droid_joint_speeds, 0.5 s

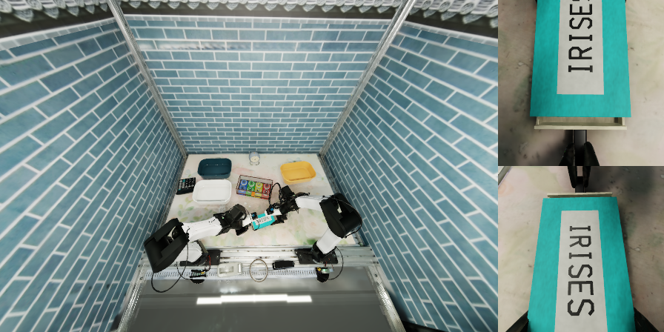R joints 26 99 43 -25 -44 -78, 200 -76 19, -20 68 -71, 95 30 1, 71. L joints -50 77 26 -6 13 19, 158 59 24, 17 -55 -82, -96 -30 0, 9. Camera -107 61 891, 63 -1 -77, -1 -100 1

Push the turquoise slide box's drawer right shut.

[0.00, -0.01, 0.00, 0.01, 0.00, 0.02, 0.33, -0.04, 0.08, 0.06, 0.02, -0.02, -0.03, 1.00]
